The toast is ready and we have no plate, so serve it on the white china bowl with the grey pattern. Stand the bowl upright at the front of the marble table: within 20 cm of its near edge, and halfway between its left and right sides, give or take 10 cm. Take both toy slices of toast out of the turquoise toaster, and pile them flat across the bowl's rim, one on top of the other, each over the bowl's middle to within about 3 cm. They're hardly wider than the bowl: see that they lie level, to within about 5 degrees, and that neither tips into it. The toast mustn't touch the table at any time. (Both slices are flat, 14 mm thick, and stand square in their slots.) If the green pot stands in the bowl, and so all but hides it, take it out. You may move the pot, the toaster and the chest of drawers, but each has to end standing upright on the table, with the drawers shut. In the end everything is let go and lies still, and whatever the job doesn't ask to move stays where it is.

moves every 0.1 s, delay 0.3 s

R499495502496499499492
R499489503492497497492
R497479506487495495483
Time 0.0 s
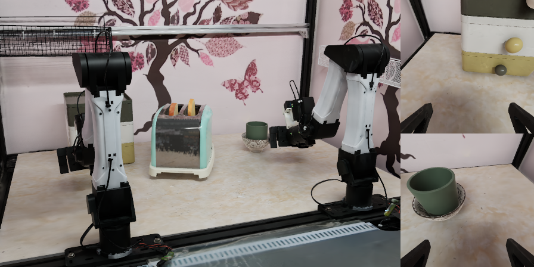C516 R568599587481541589598503520095 L414596535463538585591498541094

R496469509484494494487
R497473508478493492480
R498485503473492490486
R498495500469491489480
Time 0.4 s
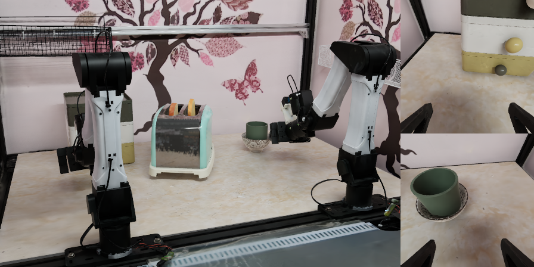C516 R567592590479548585597502523075 L414596535463538585591498541094

R498500499468491488487
R497507501467491488480
R497509502467491488486
R497512503471492490485
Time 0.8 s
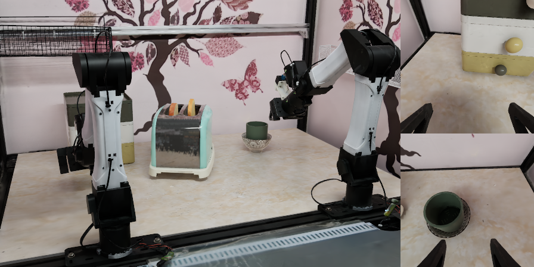C516 R565581596478562575596500528053 L414596535463538585591498541094

R497512503476493492492
R499513498481495493495
R500513498487496495500
R500511500492498497500
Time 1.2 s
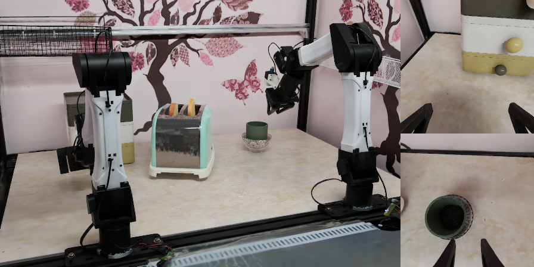C516 R561580602480581556593499536031 L414596535463538585591498541094

R499508503495498499500
R498506506497499499500
R497503508
R497502508
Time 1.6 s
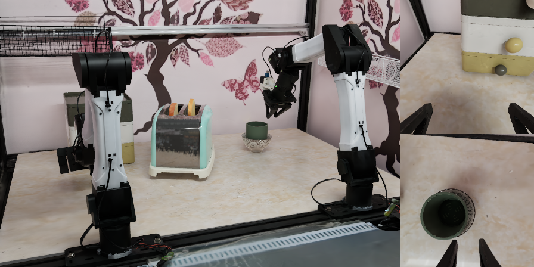C516 R561584603482588544592499539028 L414596535463538585591498541094

R497502509
R497502507
R498501505
R499500503
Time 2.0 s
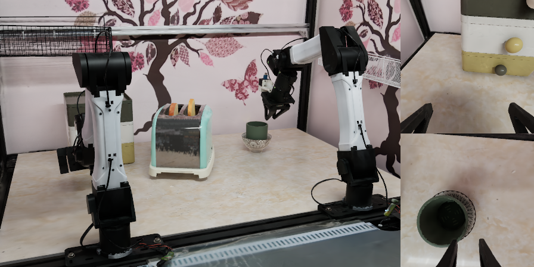C516 R560585605482588544592499539028 L414596535463538585591498541094

R500499502
R500499502
R499499502
hold
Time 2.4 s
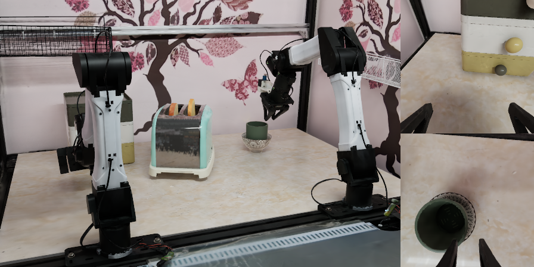C516 R560586606483588544592499539028 L414596535463538585591498541094

hold
hold
hold
hold
hold
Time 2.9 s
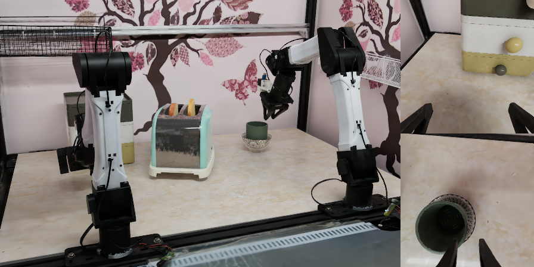C516 R559585607483588543592499539028 L414596535463538585591498541094

hold
R498505506
R496510510
R495512511
R495511510
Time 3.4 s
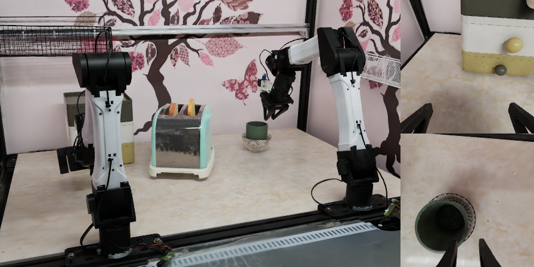C516 R559586607483589543592499539028 L414596535463538585591498541094

R496507509
R496504509503500502500
R496502508503500502500
R496503507
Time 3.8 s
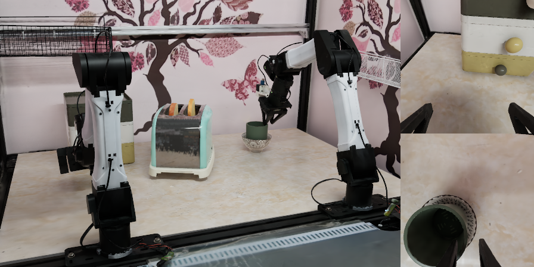C516 R559591609484590541592499539028 L414596535463538585591498541094

R497506505
R497508504
R497508503
R498508501
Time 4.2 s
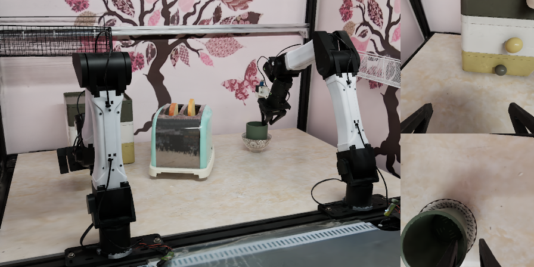C516 R558592610483589542592499539028 L414596535463538585591498541094

R498508500
R498508499
R499508498
R499507498
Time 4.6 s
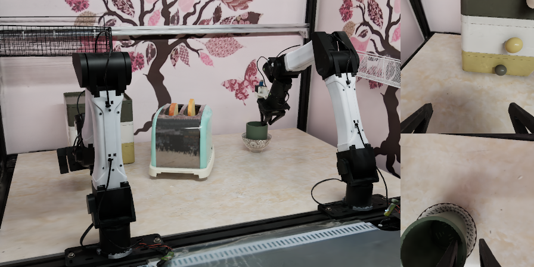C516 R558592612482588543592499539028 L414596535463538585591498541094

R499507498
R499506498
R499504498
hold
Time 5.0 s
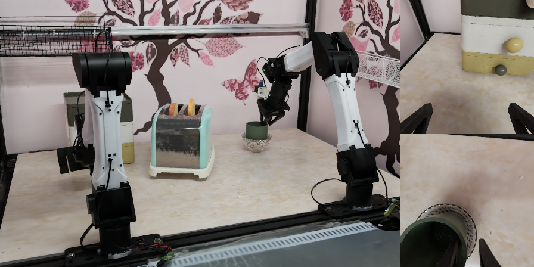C516 R558593611482588543592499539028 L414596535463538585591498541094

R499500500500500500472
R499500500500500500472
R499500499500500500489
R500500499500500499493
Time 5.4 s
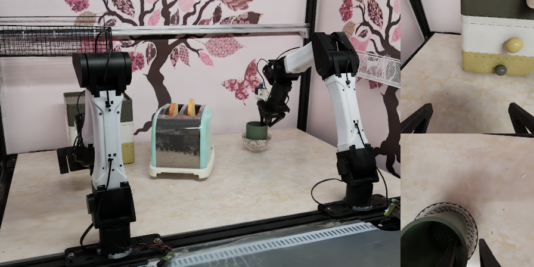C516 R558594611482588543592499540011 L414596535463538585591498541094

R500500499500500499493
R500500499500500499493
hold
hold
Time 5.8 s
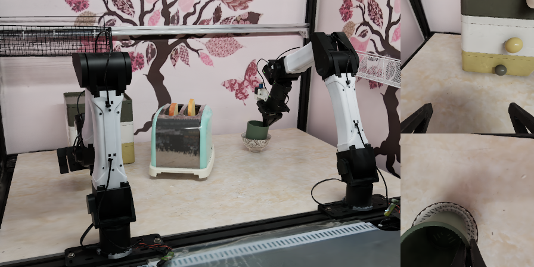C516 R557594611482588543592500540008 L414596535463538585591498541094

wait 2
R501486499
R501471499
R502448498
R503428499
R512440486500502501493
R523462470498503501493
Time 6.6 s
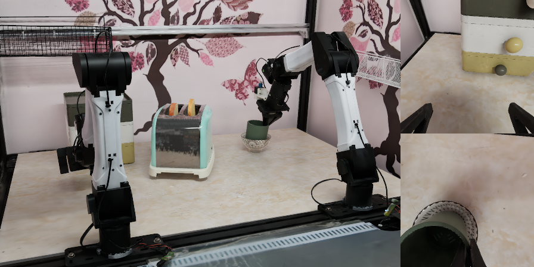C516 R557589611482589542592499540008 L414596535463538585591498541094

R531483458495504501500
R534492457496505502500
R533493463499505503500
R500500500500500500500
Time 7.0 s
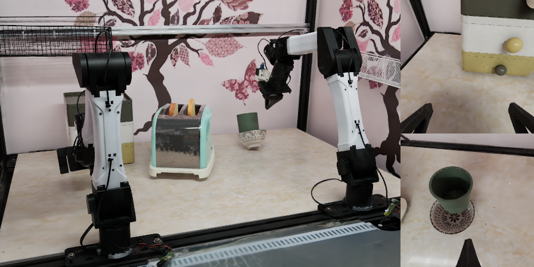C516 R560577606483589541592500539000 L414596535463538585591498541094

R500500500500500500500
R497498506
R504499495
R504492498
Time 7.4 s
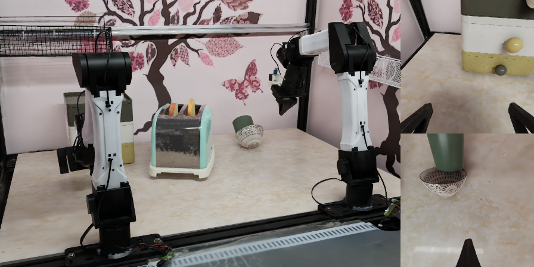C516 R566579600485591538593500536000 L414596535463538585591498541094

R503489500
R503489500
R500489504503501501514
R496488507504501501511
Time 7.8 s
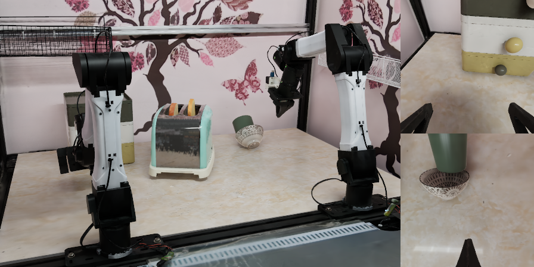C516 R566581598485592536593501537000 L414596535463538585591498541094

R490487512505502502527
R486486518507502502518
R482487523507502502530
R480492526507502502520
R481498527506503502530
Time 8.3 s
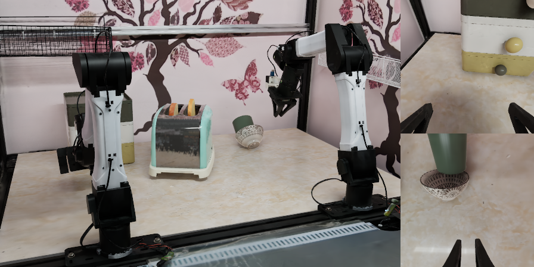C516 R564579600485591538593501536029 L414596535463538585591498541094

R483500526506503502520
R483499526506503502530
R483497528507503502519
R480500532507503501517
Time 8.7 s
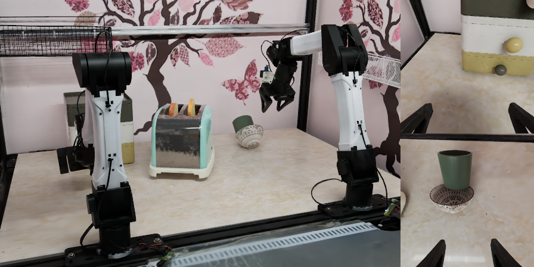C516 R559578605484589543594500535068 L414596535463538585591498541094

R478503535506503501508
R477508538504502501505
R480511535503502501500
R484511530502502501500
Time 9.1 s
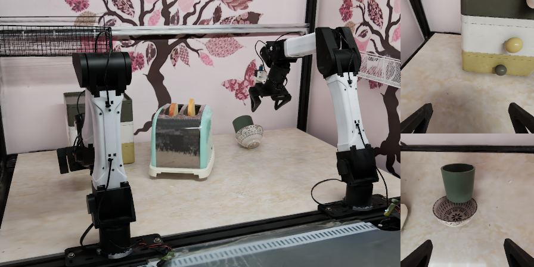C516 R553579612484587547594500534093 L414596535463538585591498541094

R489509522
R490507519
R491507515
R492508514
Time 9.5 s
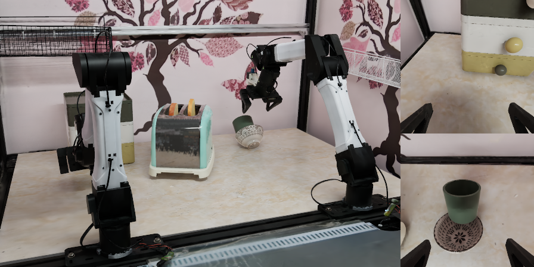C516 R548582621483586549594500533094 L414596535463538585591498541094

R493509511
R493509511
R493509510
R493508510
